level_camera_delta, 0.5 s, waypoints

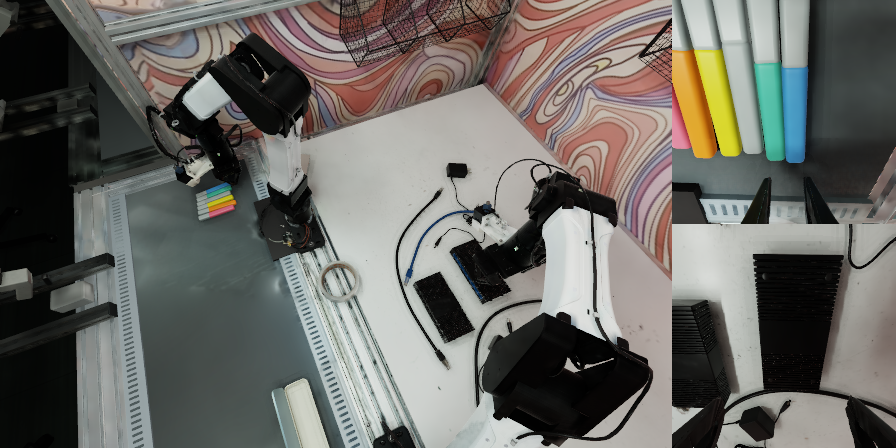R 334 620 223, -1 100 -3, 92 2 38, 89. L -283 684 506, 2 100 -1, -44 1 90, 23. Camera 710, 0 88 47, 100 0 0

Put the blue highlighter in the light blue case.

R500500500500500500501 L467513489501496501499
